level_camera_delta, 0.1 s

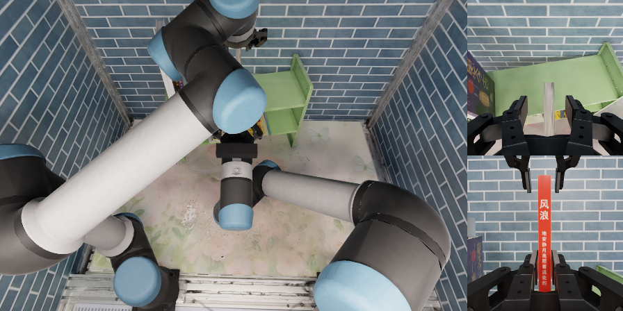R 2 524 490, 2 -20 98, 100 0 -2, 13. L 2 404 597, 1 76 65, 100 0 -2, 42. Camera 1000, -1 83 55, 100 2 0

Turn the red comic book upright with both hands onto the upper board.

R500500500500500500487 L501493498500500500501
